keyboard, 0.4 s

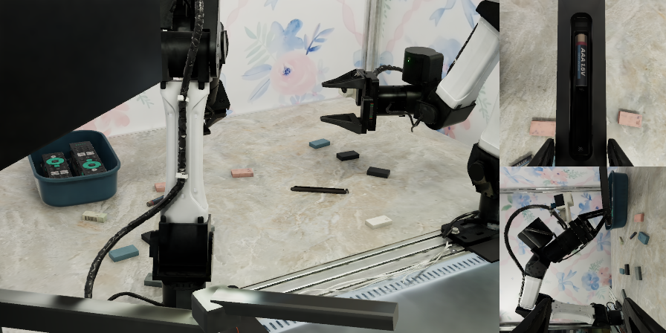R 156 452 1344, -100 1 -7, 1 100 -1, 64. L -100 508 1368, -15 81 56, 94 -6 35, 44. Camera 639, 1 40 92, 100 -1 0

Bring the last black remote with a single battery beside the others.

L> d50 r5 s30 q7 l3 x14
